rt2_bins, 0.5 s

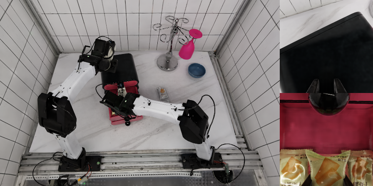R 271 86 114, 53 8 -85, 17 -99 1, 37. L 469 149 201, 60 -19 -78, -31 -95 0, 22. Camera -109 22 884, 50 -2 -86, -3 -100 1

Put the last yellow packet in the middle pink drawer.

0 129 128 118 127 133 127 157 128 128 128 128 128 128 195
